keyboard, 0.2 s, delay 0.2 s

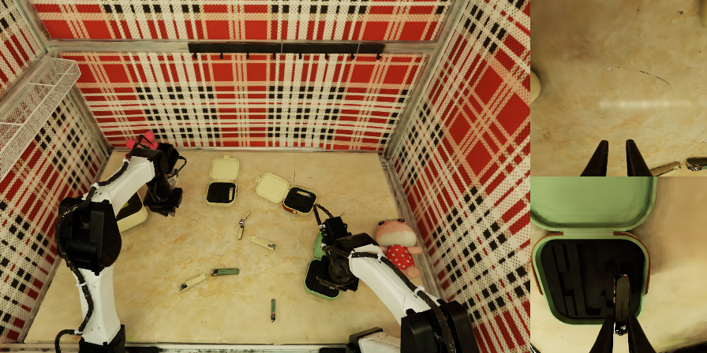R 200 830 310, 3 100 7, 94 -1 -34, 11. L -294 793 516, -1 100 -1, 100 1 -3, 15. Camera 883, 1 76 64, 100 -1 0

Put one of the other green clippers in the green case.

R> d3 f1 w1 x11 L> x1
